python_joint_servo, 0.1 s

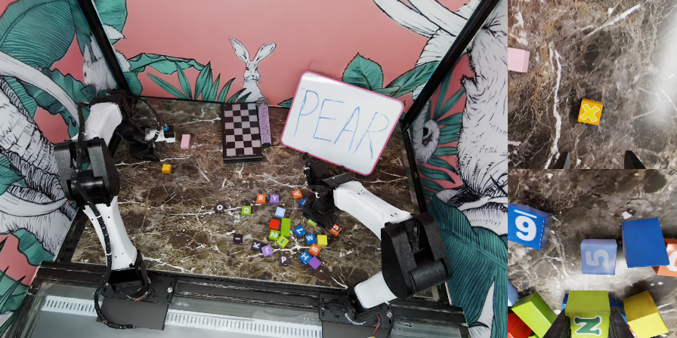R joints 26 89 53 -49 0 54, 243 -186 57, 8 4 -100, -48 -87 -8, 28. L joints 15 118 99 -70 20 88, 398 345 109, 8 -33 -94, -97 -26 1, 40. Camera -140 -20 920, 54 4 -84, 10 -100 2
right.servo_j([0.453, 1.545, 0.924, -0.862, 0.003, 0.944])
right.gripper.move(0.028)
left.servo_j([0.260, 2.059, 1.723, -1.219, 0.344, 1.539])
left.gripper.move(0.040)

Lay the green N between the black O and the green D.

right.servo_j([0.479, 1.508, 0.958, -0.932, -0.002, 0.781])
right.gripper.move(0.000)
